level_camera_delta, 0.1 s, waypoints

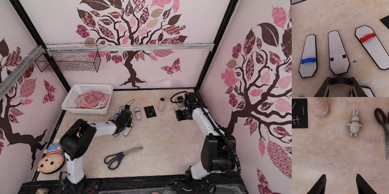R 230 755 494, -10 91 40, 97 0 23, 52. L -148 854 539, 3 69 72, 97 15 -19, 36. Camera 894, 0 75 66, 100 0 0

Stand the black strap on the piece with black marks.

R500500500501500499501 L502487521510487488496
